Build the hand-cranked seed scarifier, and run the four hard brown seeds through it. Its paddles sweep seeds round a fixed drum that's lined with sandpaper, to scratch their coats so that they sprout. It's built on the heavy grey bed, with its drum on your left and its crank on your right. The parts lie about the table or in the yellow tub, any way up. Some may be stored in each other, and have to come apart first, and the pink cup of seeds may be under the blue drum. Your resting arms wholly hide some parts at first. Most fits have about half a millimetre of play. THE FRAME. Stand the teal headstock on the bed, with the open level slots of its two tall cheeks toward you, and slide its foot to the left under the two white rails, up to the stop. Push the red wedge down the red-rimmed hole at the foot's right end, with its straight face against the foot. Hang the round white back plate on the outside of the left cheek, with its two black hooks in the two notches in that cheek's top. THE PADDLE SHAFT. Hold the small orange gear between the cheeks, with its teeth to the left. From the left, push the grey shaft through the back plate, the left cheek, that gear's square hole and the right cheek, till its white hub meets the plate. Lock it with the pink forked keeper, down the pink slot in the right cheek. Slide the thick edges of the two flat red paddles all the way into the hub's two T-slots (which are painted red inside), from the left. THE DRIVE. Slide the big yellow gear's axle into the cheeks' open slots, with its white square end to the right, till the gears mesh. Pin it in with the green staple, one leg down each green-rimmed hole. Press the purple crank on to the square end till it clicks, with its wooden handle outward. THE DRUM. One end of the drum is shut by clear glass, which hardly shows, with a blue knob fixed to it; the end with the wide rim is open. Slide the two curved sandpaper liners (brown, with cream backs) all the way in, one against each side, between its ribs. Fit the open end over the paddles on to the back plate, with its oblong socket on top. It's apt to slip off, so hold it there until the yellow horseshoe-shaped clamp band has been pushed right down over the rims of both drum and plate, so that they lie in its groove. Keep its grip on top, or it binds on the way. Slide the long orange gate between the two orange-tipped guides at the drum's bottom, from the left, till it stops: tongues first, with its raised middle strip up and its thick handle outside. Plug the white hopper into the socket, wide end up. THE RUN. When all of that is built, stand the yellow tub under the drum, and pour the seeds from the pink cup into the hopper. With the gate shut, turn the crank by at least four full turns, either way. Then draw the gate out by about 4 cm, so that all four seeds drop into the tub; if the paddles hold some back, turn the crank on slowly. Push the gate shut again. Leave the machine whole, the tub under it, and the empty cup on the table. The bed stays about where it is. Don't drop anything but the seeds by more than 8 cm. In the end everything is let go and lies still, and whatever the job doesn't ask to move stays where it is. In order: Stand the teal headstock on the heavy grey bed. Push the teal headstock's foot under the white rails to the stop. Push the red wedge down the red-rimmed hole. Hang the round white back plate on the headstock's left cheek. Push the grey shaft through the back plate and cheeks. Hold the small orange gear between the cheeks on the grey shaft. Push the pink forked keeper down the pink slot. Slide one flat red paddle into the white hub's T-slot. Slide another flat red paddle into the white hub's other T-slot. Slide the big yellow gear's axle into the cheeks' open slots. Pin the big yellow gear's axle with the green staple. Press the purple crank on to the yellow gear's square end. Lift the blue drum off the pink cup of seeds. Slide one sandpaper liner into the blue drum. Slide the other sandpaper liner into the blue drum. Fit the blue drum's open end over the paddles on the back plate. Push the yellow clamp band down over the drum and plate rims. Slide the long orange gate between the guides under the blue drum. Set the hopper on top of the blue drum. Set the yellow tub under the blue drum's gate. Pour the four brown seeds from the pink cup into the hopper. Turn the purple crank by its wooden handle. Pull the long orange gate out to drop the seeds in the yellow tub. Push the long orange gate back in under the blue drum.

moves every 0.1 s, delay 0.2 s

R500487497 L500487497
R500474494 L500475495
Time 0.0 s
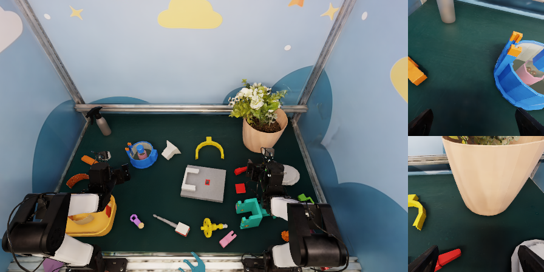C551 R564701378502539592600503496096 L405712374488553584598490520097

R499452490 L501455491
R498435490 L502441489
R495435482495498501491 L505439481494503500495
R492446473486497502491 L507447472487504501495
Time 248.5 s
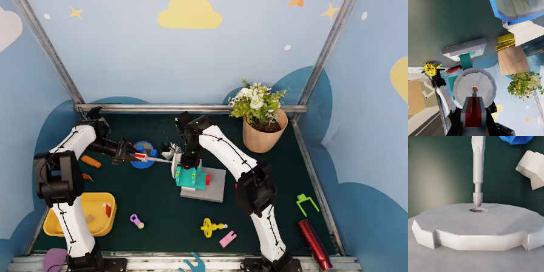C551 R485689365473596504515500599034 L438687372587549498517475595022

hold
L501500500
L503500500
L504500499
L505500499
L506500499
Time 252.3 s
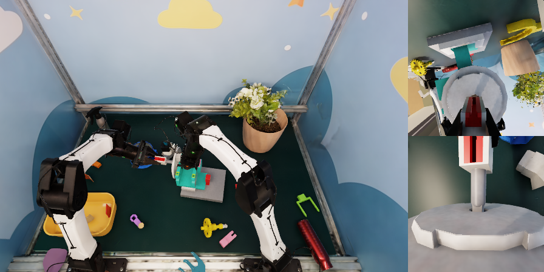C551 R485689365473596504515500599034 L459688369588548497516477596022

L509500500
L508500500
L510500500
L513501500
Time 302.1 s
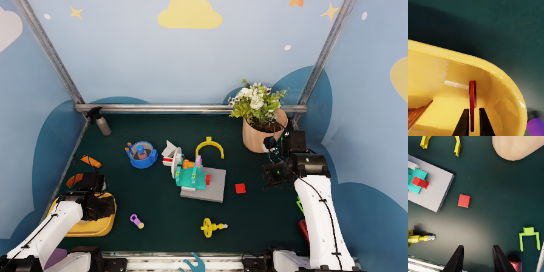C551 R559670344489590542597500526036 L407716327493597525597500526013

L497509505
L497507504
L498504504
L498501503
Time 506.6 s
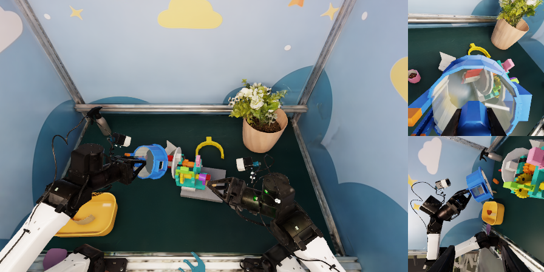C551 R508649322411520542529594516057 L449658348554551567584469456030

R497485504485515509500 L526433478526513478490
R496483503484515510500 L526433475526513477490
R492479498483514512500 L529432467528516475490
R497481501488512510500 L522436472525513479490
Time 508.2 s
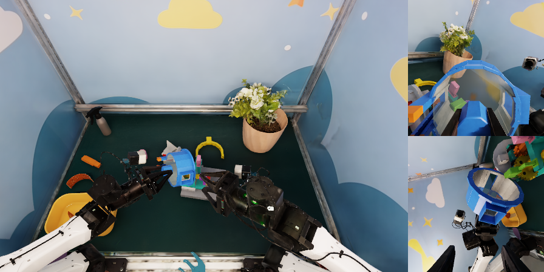C551 R501642322422525557510595471057 L474657340583497555550461423030

R499496499 L512466488515508489490
R499497500 L513469488514509490490
R500497500 L512470487512509491490
L511470486511509493490
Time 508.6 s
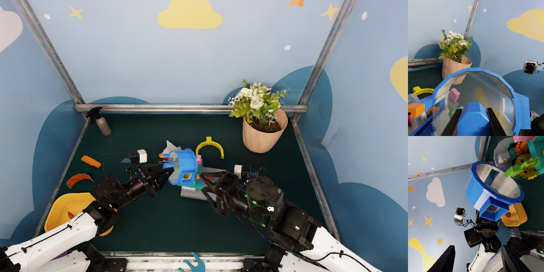C551 R501641322421525556509595471057 L475656342583490555548463420030

L509472484510508494490
L509472484509508494490
L509472484509508494490
L509472484509508494490
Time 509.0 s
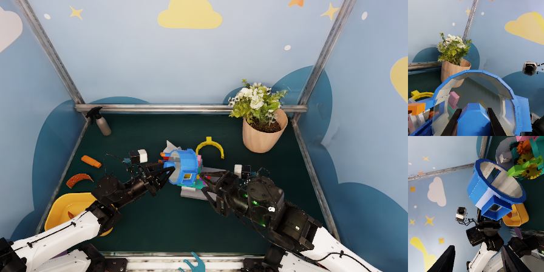C551 R501641322421524557508596472057 L476655343583487554547464419030

L509472484509508494490
L509472484509508494490
L509472484509508494490
L506474483509508494490
L504476481509508494490
L499476478509508494490
L495476475509508494490
L490471473508508495490
L487465473509507495490
L485452477509505494490
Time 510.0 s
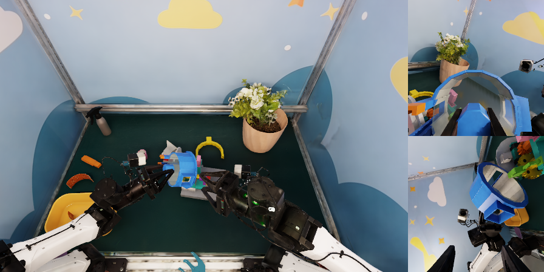C551 R501641322421524557508596472057 L475656341584486553546464419030

L485445480509504494490
L490440483508504495490
L494431486509504495490
L497437487510503494490
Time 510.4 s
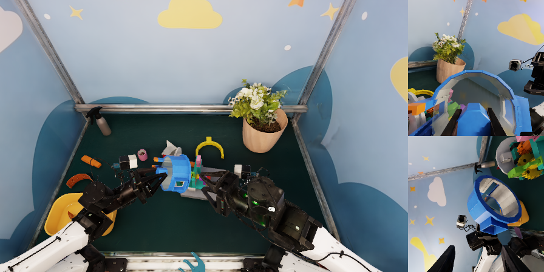C551 R501641322421524557508596472057 L471653336585486550543464417030

L497450487510503495490
L497463488509502495490
L498466489510502495490
L497461489512502494490
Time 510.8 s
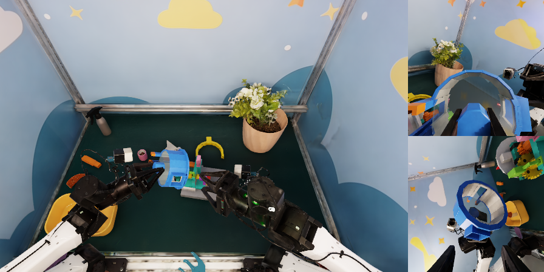C551 R501641322421524557508596472057 L470645335586487549542463417030

L497459488512502493490
L497461489512502493490
L497468490510502494490
L499481494507501496490
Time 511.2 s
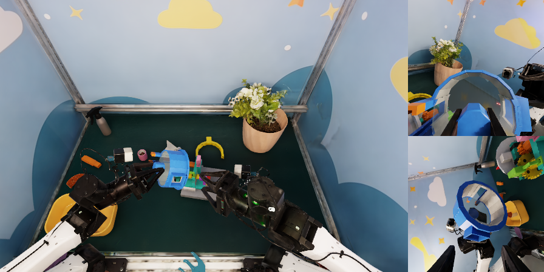C551 R501641322421524557508596472057 L470644335586487549542463417030

L500494498
hold
L501503501
L501504502
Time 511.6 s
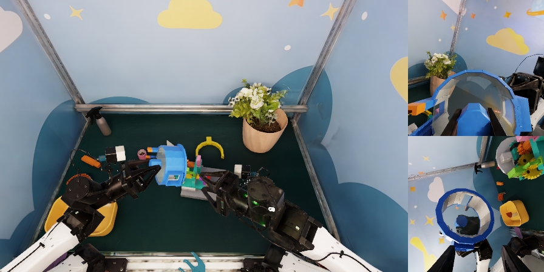C551 R501641322421524557508596472057 L469635332586478546538469413030

L501504502
L500504502
L500504502
L500504502
L500504502
L500504502
L500503502
L500503501
L500503501
L500503501
L500503501
L500503500
R495494498500500503500 L501500501502498498490
R490487496499500507500 L502498502505497495490
R486481495499501510500 L502496504507495493490
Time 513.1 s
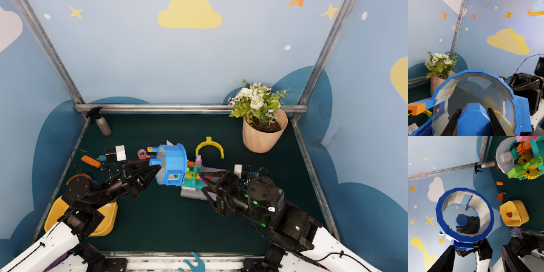C551 R501641322421524557508596472057 L469635333586478546539469413030

R487477497499502512500 L501493503509495492490
R489480500498503511500 L498489502510494492490
R491483502498504510500 L497486500511495492490
R493486502498503509500 L497486499510496493490
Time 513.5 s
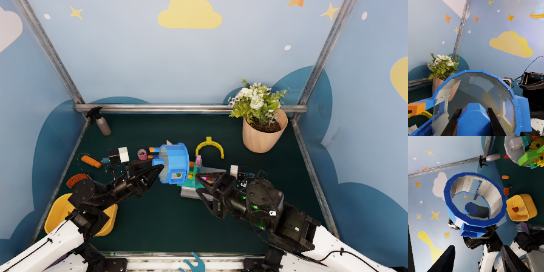C551 R497636319418518554503596472057 L471637335583474549541469414030

R494487501498503508500 L497488499509496494490
R495488501498503508500 L498490499508496494490
R494488500498502507500 L498491499507497495490
R494488501498502507500 L499492499507497495490
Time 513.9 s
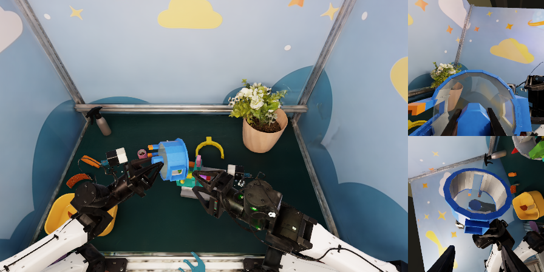C551 R495633318418514555496596471057 L470635336579466550542472414030

R495490501498502506500 L498493499506497496490
R496493501498502505500 L498494498505498497490
R498495501499502504500 L498495497504499498490
R499496502499502503500 L499496497504499499490
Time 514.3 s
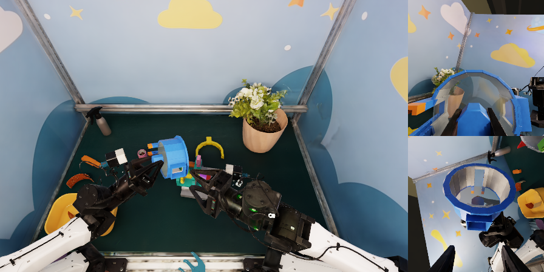C551 R494631318418511556492595470057 L470634336576461551544473414030

R499497502499501503500 L500498497
R498498501499501503500 L500499498
R498498501
hold
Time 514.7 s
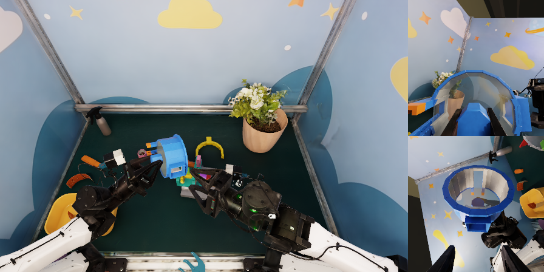C551 R494630318418509556490595470057 L470633336575458551544475414030

R499502501
R500503500
R500503500
R500504500
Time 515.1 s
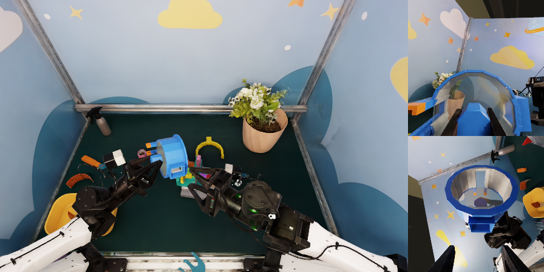C551 R493629318418508557488595470057 L470633335575458550544476414030

R499504500
R500504500
R500504500
R500504500
R499504500
R499502500
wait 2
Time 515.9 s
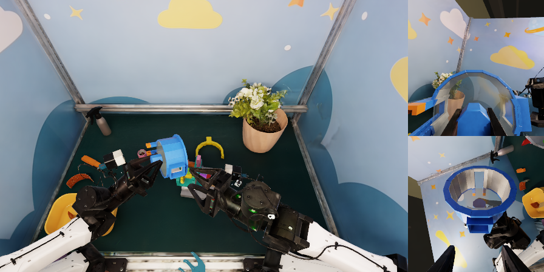C551 R493630319418508557488595470057 L470633335575458550544476414030

R493501505
R487502510
R487502510
R486500510501499500500
R489496509
R490492508
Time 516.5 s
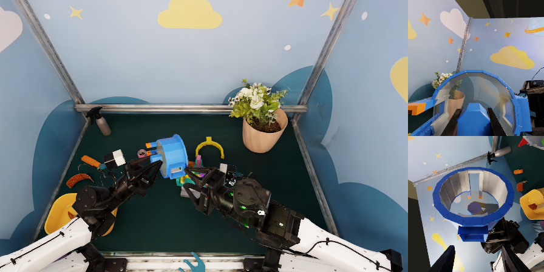C551 R489633321419512557491594468057 L470633335575458550544476414030

R490491507
R493491505
R494491506
R494491507 L502499497
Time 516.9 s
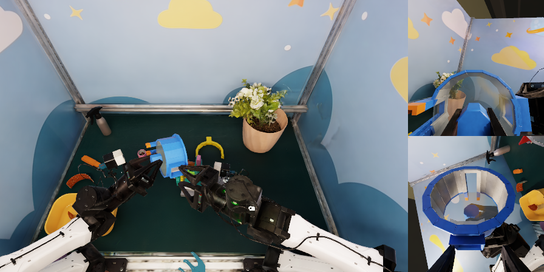C551 R486634323418512556491594468057 L470633336575458552545475414030

R493492508 L502499497
R493493509 L502499496
R495494509 L503499495501503500490
R497493507 L504499494501504500490
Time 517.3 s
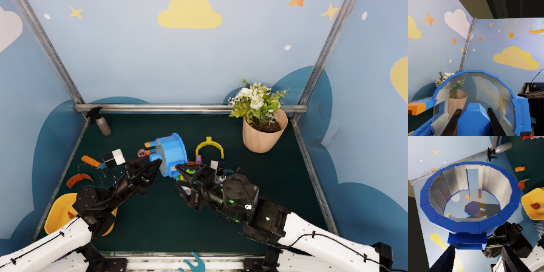C551 R484633323417510555490594468057 L469633337573458553547474416030

R498492506 L504499494501504501490
R499492506 L504499494501504501490
R499492506 L504499494502504501490
R499492505 L504499494502504501490
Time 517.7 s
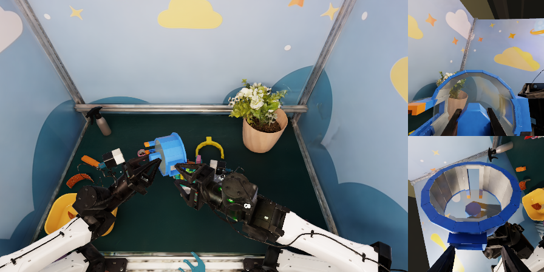C551 R483633324417510555490594468057 L469633337573458554547474416030

R499492505 L504499494502504501490
R499493505 L505500494502504501490
R500494504 L506500493502504502490
R500494504 L506500493501504502490
R504495501501500500508 L506500493501504502490
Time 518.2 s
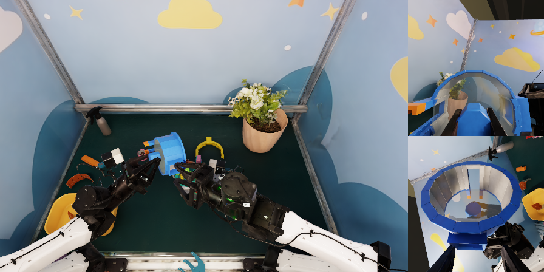C551 R483633324417510555490594469057 L468633338573458554547473416030

R508496498500500500508 L506500493502504502490
R509497497500500499505 L506501493501504502490
R511497496 L506501493502504502490
R514495498499499499506
R517492499499498498506 L493498509499494498490
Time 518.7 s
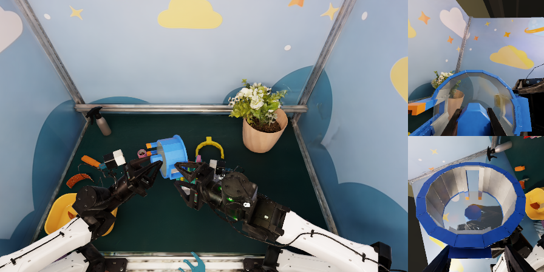C551 R483633324417511554491594468064 L470633335576458550544475414030

R513493500499498498500 L492498511498493498490
R508493496500497499500 L493498510498493498490
R504494494500497500500 L494498509498494498490
R504495496 L495499507499496498490
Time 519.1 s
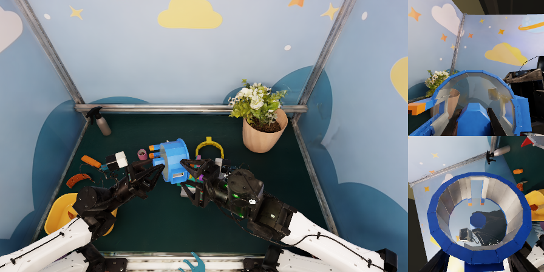C551 R487632325417512555492594467069 L472634333579459546540477411030

R504494497 L497499504
R504494497 L499499502
R504493497
R503494498
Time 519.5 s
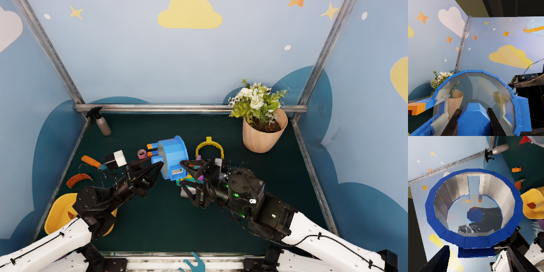C551 R487632324416513553493594466069 L471633335576458550543476413030

R502497499
hold
hold
hold
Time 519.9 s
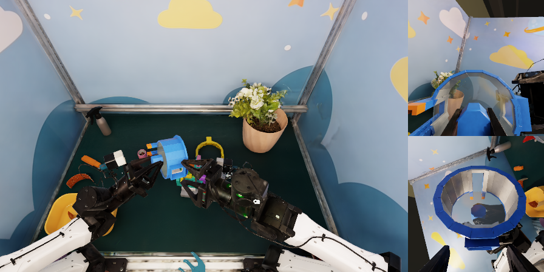C551 R488630323416512553492594467069 L470633335576458550544475414030

hold
hold
hold
hold
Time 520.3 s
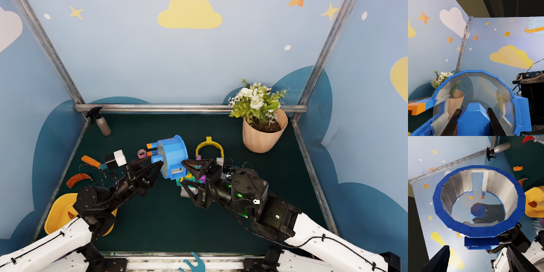C551 R488631323416512553493594467069 L470633335576458550544475414030

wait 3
R495501499501502500500
R492502498502504501500
R491502499502504502500
R491502503501504502500
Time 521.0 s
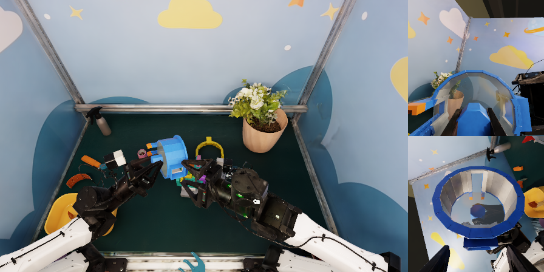C551 R488631323416512553493594467069 L470633335576458550544475413030

R493504507501504501500
R492505508
R491504507
R491504506
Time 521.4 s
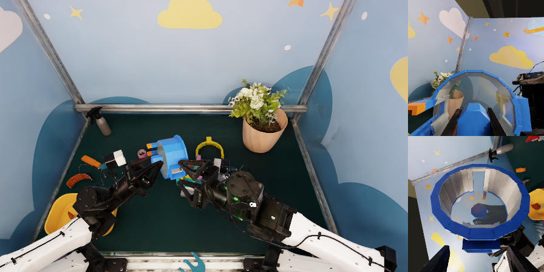C551 R486630323417511555491595469069 L470633335576458550544475413030

R494503505
R496501503
R497500501
R497501501
